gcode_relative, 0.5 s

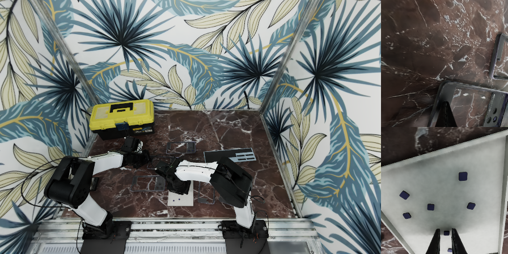R 166 -12 16, -1 -2 -100, -25 -97 2, 14. L 340 166 19, 38 -38 -85, 22 -85 48, 0. Camera -110 -61 878, 62 -1 -78, -1 -100 0

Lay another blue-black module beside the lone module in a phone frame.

T1 G91 G1 X2.7 Y5.1 Z21.3 A3.2 B-1.7 C-0.1 S2.1
